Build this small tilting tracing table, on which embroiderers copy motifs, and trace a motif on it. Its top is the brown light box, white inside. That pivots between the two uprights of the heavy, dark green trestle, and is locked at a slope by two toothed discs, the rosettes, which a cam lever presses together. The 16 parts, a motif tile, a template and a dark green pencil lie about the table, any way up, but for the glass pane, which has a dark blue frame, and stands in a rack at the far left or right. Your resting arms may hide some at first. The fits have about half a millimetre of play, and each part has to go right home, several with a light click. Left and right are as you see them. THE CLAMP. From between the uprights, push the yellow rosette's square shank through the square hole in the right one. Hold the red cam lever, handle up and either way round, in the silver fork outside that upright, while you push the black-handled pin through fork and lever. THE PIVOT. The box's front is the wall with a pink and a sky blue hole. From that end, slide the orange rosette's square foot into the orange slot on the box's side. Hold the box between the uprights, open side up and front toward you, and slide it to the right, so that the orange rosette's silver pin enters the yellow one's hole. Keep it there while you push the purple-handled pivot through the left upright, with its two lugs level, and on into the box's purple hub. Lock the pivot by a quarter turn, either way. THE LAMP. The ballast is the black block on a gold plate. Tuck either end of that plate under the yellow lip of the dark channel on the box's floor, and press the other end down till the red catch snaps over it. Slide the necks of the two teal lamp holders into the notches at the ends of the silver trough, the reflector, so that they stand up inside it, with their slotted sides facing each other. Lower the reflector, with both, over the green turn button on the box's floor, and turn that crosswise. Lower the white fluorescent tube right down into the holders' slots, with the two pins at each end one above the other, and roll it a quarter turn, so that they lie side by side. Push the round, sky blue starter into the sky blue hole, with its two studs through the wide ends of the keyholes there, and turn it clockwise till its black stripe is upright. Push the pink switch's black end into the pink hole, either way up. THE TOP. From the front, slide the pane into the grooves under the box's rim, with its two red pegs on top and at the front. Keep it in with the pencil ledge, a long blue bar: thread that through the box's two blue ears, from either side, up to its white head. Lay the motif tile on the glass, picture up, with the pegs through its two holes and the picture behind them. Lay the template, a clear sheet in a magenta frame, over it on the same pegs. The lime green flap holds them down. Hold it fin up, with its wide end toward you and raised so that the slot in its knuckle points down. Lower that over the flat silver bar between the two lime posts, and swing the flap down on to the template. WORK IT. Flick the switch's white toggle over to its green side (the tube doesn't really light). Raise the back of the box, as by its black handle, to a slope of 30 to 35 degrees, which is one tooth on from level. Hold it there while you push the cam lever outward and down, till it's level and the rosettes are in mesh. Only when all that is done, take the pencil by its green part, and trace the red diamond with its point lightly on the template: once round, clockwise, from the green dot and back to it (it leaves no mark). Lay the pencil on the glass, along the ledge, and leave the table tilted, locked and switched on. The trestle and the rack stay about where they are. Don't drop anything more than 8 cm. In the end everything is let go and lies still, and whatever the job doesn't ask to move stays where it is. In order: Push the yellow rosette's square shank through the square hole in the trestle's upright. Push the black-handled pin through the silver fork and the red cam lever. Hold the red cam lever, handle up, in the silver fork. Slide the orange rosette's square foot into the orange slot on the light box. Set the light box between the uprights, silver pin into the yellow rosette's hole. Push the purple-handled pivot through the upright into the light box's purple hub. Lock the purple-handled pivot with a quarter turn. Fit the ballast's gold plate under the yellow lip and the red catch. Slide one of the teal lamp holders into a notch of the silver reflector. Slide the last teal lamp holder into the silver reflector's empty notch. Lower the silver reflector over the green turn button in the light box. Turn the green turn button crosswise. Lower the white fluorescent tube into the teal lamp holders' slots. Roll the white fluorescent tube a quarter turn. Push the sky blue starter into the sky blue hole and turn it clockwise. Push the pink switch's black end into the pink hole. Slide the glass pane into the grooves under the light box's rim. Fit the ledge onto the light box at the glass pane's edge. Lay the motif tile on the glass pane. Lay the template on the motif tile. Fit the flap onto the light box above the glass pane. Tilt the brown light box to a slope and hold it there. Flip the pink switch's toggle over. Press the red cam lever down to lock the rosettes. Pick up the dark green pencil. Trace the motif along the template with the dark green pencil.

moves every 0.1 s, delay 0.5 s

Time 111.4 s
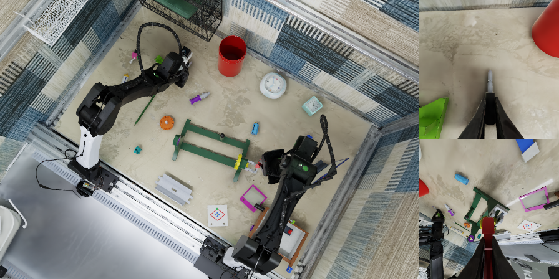C580 R541756275465591520508524403013 L473797377535579550583499445014

R484499492488516521490
R486501492490511516490
R487504490492507512490
R488508490492505511490
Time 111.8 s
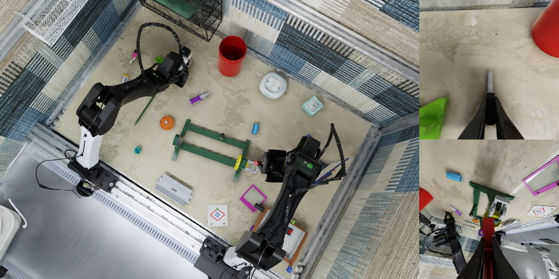C580 R538755276454586521488517402013 L473797377535579550583499445014

R490509490493505510490
R491508492493504509490
R492507492494504508490
R491504492494503507490
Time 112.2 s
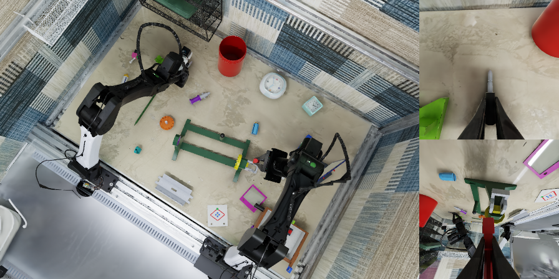C580 R537756277445580523471508404013 L473797377535579550583499445014

R491502490494502507490
R491500490495502507490
R491500490495501507490
R491500490495501507490
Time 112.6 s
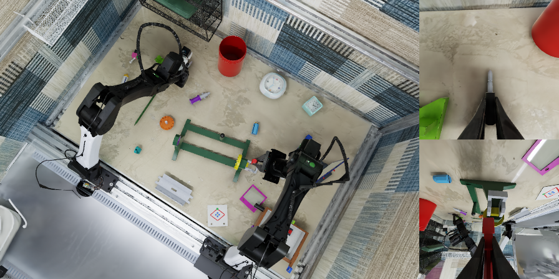C580 R536759277443579523468505405013 L473797377535579550583499445014

R491500490495501506490
R492500490495501506490
R494500491495501504490
R496499494497501503490
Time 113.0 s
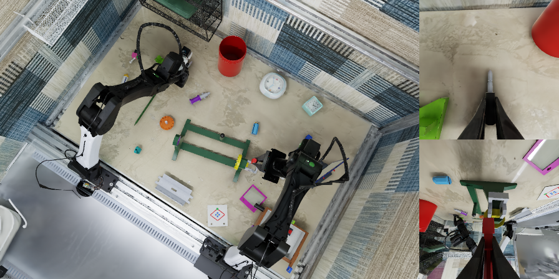C580 R536759277443579523468505405013 L473797377535579550583499445014

R498499497
R499499499
hold
hold
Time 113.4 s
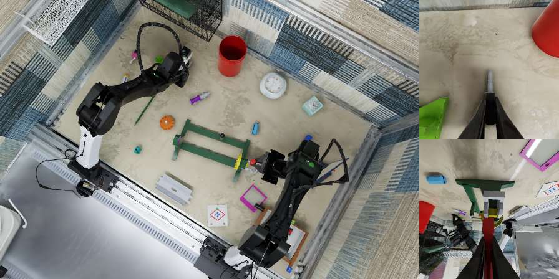C580 R535759276440577522467501406013 L473797377535579550583499445014

hold
hold
hold
hold
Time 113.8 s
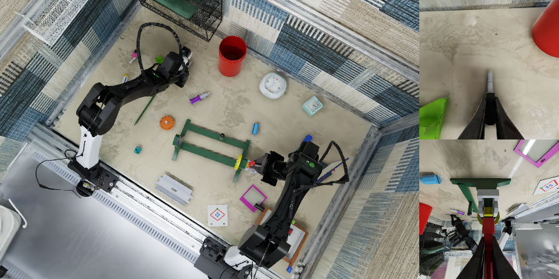C580 R534759274438576520466498406013 L473797377535579550583499445014

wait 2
R502501501
R502503501
R503504501500500498490
R503506501
R503507501
R502508500
R502509500
R502510499
R502509499
R501510499
R501509499
R502507499
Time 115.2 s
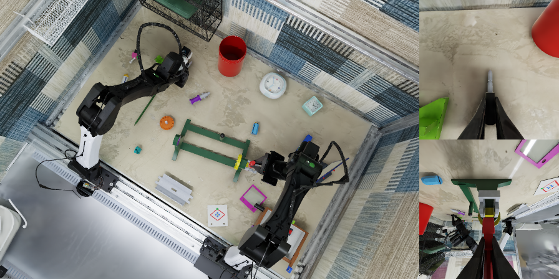C580 R534760275439576521466498406013 L473797377535579550583499445014

R502505500
R502505499
R502505499
R502505499
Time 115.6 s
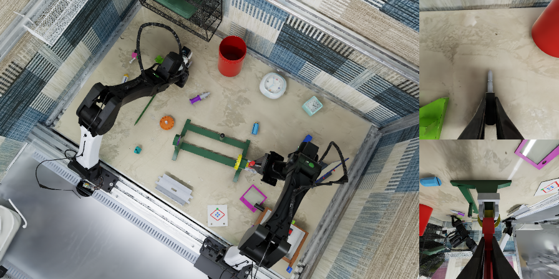C580 R534761275439576521466498406013 L473797377535579550583499445014

R502504500
R502503500
R501502500
hold
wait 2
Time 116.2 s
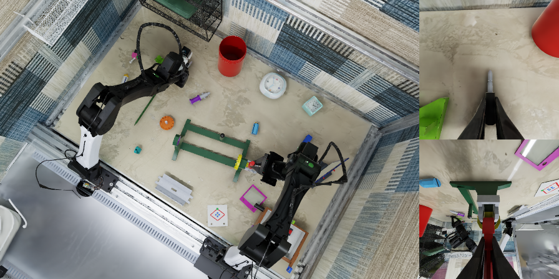C580 R534762274439576521466498406013 L473797377535579550583499445014

hold
hold
hold
hold
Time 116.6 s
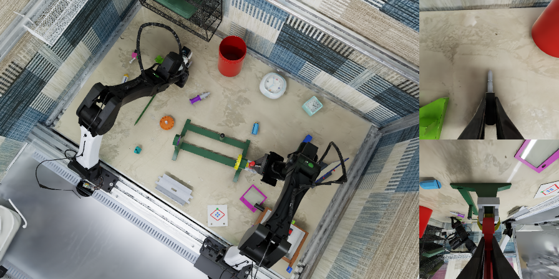C580 R535763274440577520466498406013 L473797377535579550583499445014

hold
R500504501
R501507502
R501507502
R501508502
R500509501
R500509501
R500509501
R500508500
R500506501
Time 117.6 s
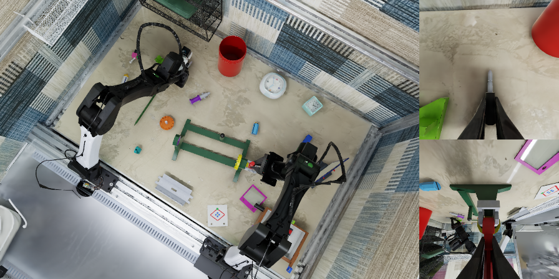C580 R535764274440577520466498406013 L473797377535579550583499445014

R500503501
hold
hold
hold
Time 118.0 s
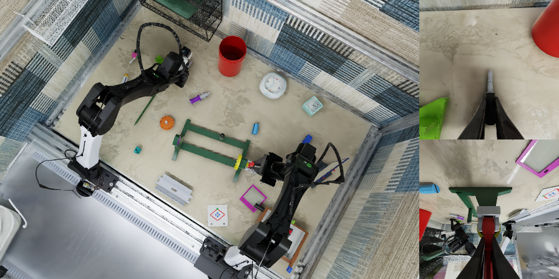C580 R535767274440577520466498406013 L473797377535579550583499445014

hold
hold
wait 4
L502492498
L503483497
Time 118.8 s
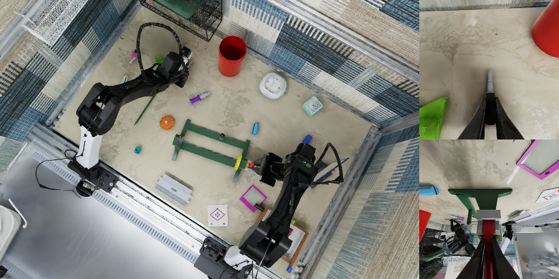C580 R535768274440577520466498406013 L473797377535579550583499445014

L512480486498499499490
L523477477498497497490
L525477480500497495490
L529475478501495494490
L527475478501493494490
L526475476501491494490
L519478485502492494490
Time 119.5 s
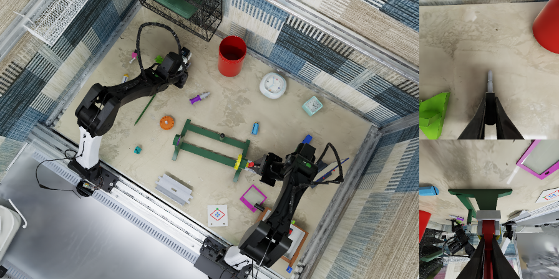C580 R535768274440577520466498406013 L472797374533581548584498445014

L520477482502492494490
L520477478501492494490
L521476473501491494490
L517478479501492494490
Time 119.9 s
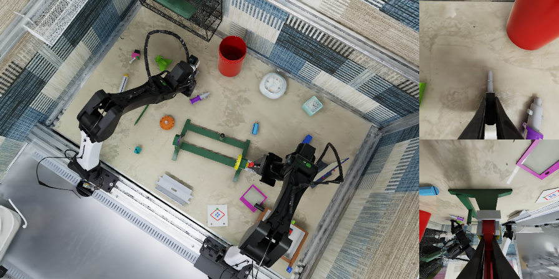C580 R535768274440577520466498406013 L481794364535582545584494446014

L518479477501493494490
L516479475501492493490
L517478471501491493490
L513480478502492494490
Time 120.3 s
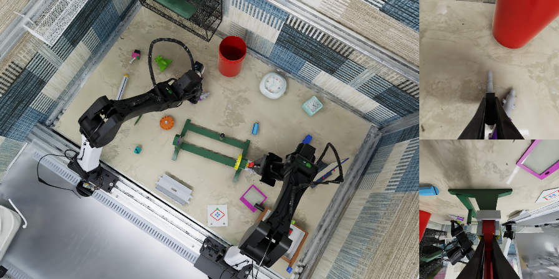C580 R535768274440577520466498406013 L487791355535582545586491450014

L513481474501492494490
L511482473501491494490
L510481468500491494490
L507483477501492495490
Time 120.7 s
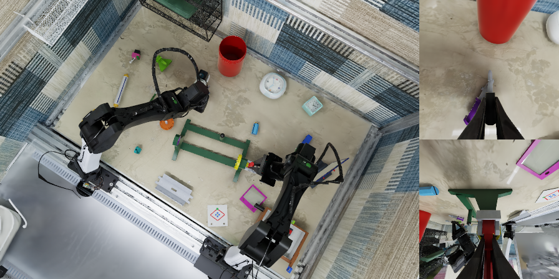C580 R535768274440577520466498406013 L493787345537581545587487453014

L507483473501492494490
L507484471501491494490
L507483467501491493490
L505484475501492494490
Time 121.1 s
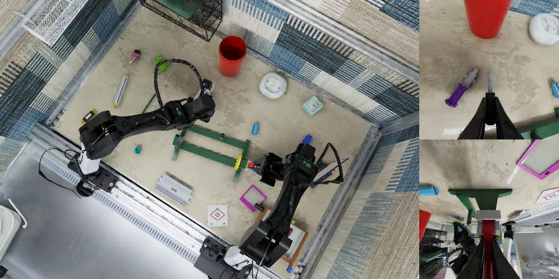C580 R535768274440577520466498406013 L498784335538580546588482457014

L505484473501492493490
L505484472501492493490
L504485470501491493490
L505485466501492492490
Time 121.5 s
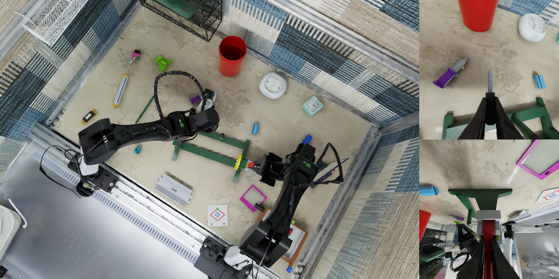C580 R535768274440577520466498406013 L501780322540579546589477461014

L505485463501492491490
L503485469501492491490
L503486469501492491490
L503487468501491491490
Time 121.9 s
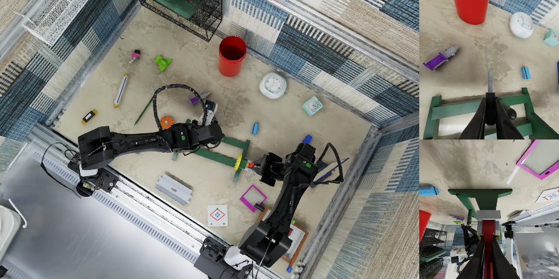C580 R535768274440577520466498406013 L504778312542578547589473464014

L503488469501492491490
L503490465500493490490
L504491465500493489490
L504492464500492489490
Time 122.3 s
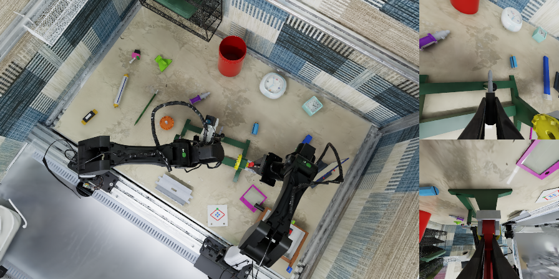C580 R535768274440577520466498406013 L506775297547575546588466467014

L504492475501493491490
L505495475501493490490
L507498473501493490490
L509501467500494489490
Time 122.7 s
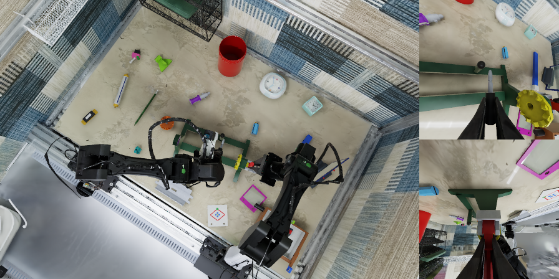C580 R535768274440577520466498406013 L508774286550573546587460470014

L509503474501495491490
L513505472500495490490
L517504471500495488490
L517502478501495489490
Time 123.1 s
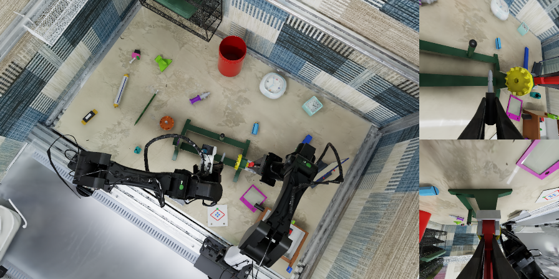C580 R535768274440577520466498406013 L508773273555570546584452474014

L523500475501495487490
L528497473500496486490
L525496480501496487490
L526497485501496488490
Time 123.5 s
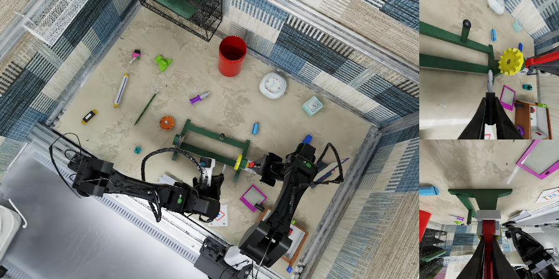C580 R535768274440577520466498406013 L509774263559567545581447475014

L527496491502496489490
L525496494502496490490
L524497497503497491490
L522497499503497493490
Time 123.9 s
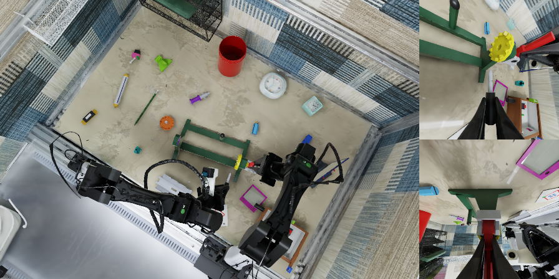C580 R535768274440577520466498406013 L515775253565561545575438477014

L523497500503497493490
L519498500503498494490
L514500503504498496490
L512501507504498497490
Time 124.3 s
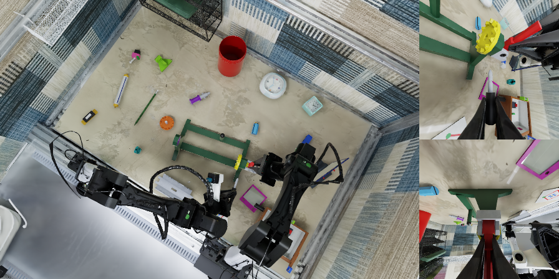C580 R535768274440577520466498406013 L521774251569557545570432478014

L512501509504498497490
L512501512503497497490
L512502512503497498490
L511503510503498498490
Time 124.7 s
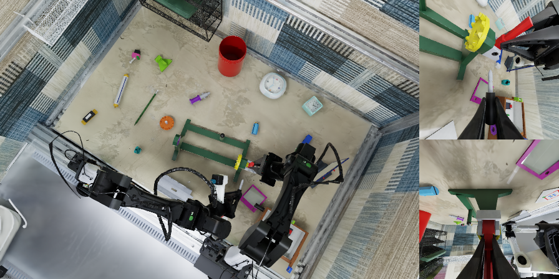C580 R535768274440577520466498406013 L525773249571554545567429478014

L510504507503498498490
L509504504503499498490
L508505502
L507505502
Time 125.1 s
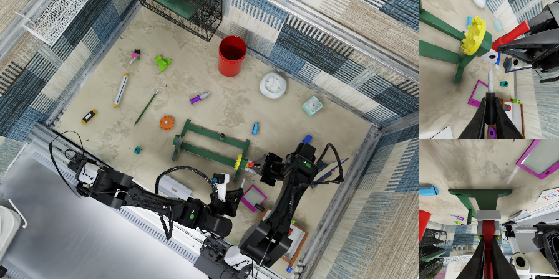C580 R535768274440577520466498406013 L526772251572553546567429477014

L506506503
L506507503
L505505503
L504501503
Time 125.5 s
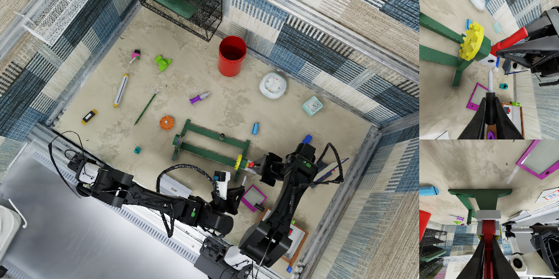C580 R535768274440577520466498406013 L527771253572551546566428477014

L503495502
L502494501
L501497501
hold
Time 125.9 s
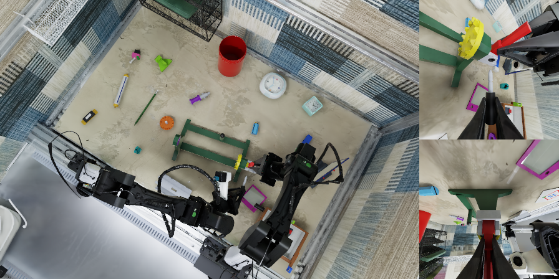C580 R535768274440577520466498406013 L528773253572551547566429476014

hold
hold
hold
hold
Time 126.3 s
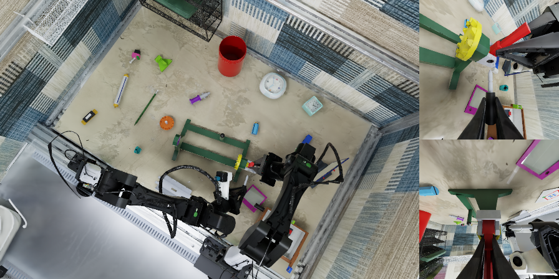C580 R535768274440577520466498406013 L529773253572550548565428476014

hold
hold
hold
R499500500
R499499501
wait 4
L500501503499500501490
L501501506
L502500507498500502490
L503499507
L503499504
L504498502
L504497502
L505497503
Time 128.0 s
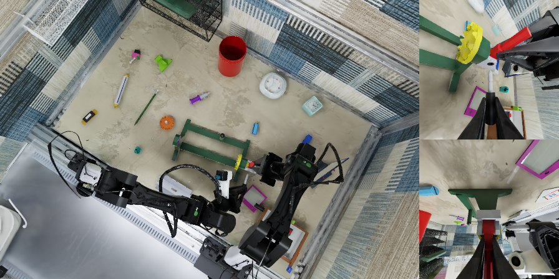C580 R535768274440577520466498406013 L529773256571550549566428477014

L504496503
L504496502
L504495502
L503495503
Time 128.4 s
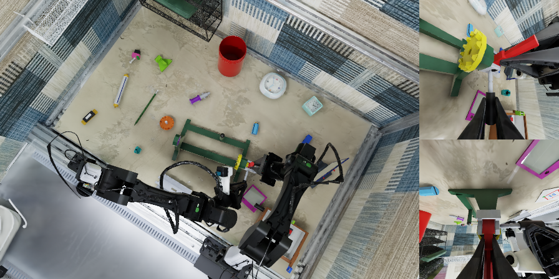C580 R535768274440577520466498406013 L529773258570551549567429478014

L503495503
L503495503
L503495502
L503495502
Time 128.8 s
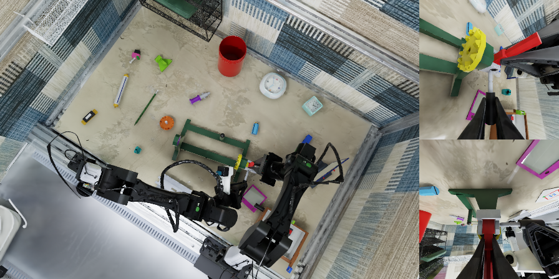C580 R535768274440577520466498406013 L530774258571552548567430477014

L502495502
L501496502
L501496501
L501496501
L501496501
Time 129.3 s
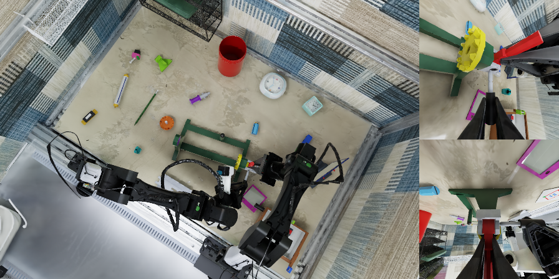C580 R535768275440577520466498406013 L530774258571552547567430477014

L500497501
L500498502
hold
L498501498
L497501496
L497501496
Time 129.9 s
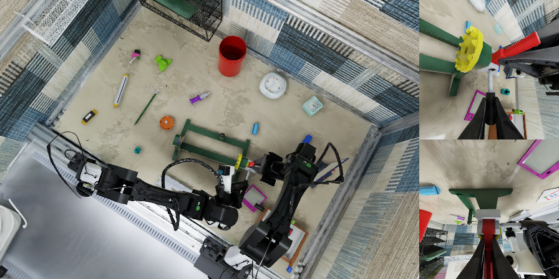C580 R535768275440577521466499406013 L531773258571552547567429478014

L497501497
L497501497
L497501498
L498501499
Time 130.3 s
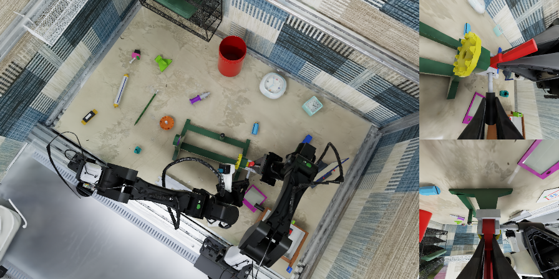C580 R535768275440577521466499406013 L531772259571551548566428478014

L498501500
L498501499
L498501498500501501490
L499500500
L501500502
L501500504
L501500505
L501500503
L501500503
L501500502
L501500503
L502500502
L502500502
L501500502
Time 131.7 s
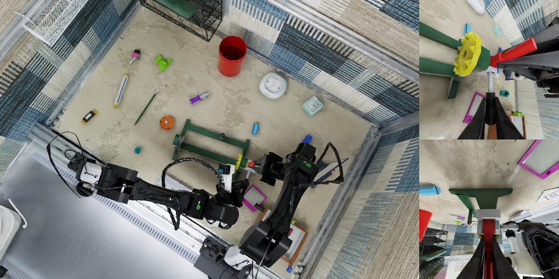C580 R535768275440577521466499406013 L531772259571551548567429477014

hold
hold
hold
hold
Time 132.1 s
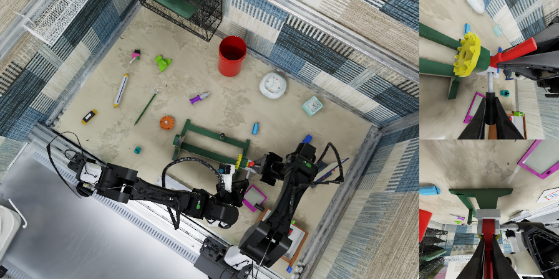C580 R535768275440577521466499406013 L531773259571552547567429477014

hold
hold
hold
hold
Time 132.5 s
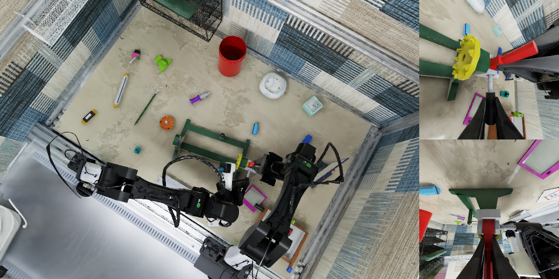C580 R535768275440577521466499406013 L531772260572552547566429477014

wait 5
R499500500
R498500501 L499501499
hold
hold
L500501501
hold
L501501503
L501501504
L501501505
L502501505
L502501505
L502501505
L502501505
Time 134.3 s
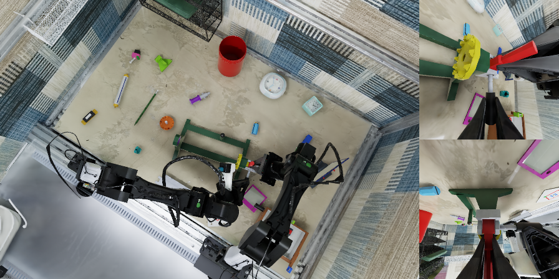C580 R535768275440577521466498406013 L531772260572552546566429477014

L501501505
L501501505
L501501504
L501501503
L501501503
L501501502
L501501502
L501501502
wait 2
